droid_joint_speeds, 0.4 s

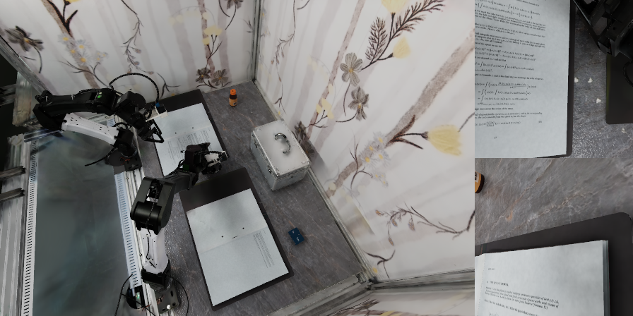R joints 52 120 65 23 10 64, 352 114 51, 64 56 -54, 1 -70 -71, 95. L joints -23 36 43 -59 8 -34, 167 210 172, 50 -35 -79, 0 -91 41, 74. Camera 229 -466 1012, 20 46 -86, 92 -40 0

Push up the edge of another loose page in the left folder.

[0.13, 0.00, 0.02, -0.02, 0.01, -0.03, 0.00, 0.14, -0.02, 0.00, -0.03, 0.09, 0.12, 0.22]
